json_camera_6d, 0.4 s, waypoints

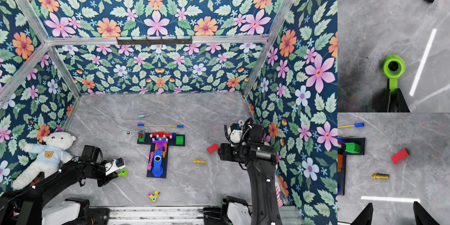R 247 172 759, -18 19 97, 98 12 16, 57. L -262 309 866, 48 40 78, 37 72 -59, 10. Camera 883, -1 -62 -78
{"right": {"position": [0.247, 0.172, 0.759], "rotation": [0.090, -0.974, 0.208, 0.980, 0.124, 0.158], "gripper": 0.057}, "left": {"position": [-0.262, 0.309, 0.866], "rotation": [0.799, -0.567, -0.199, 0.365, 0.721, -0.589], "gripper": 0.010}}

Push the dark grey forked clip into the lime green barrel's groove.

{"right": {"position": [0.262, 0.173, 0.774], "rotation": [0.208, -0.968, 0.143, 0.978, 0.210, 0.000], "gripper": 0.034}, "left": {"position": [-0.252, 0.288, 0.848], "rotation": [0.811, -0.543, -0.217, 0.330, 0.731, -0.597], "gripper": 0.000}}
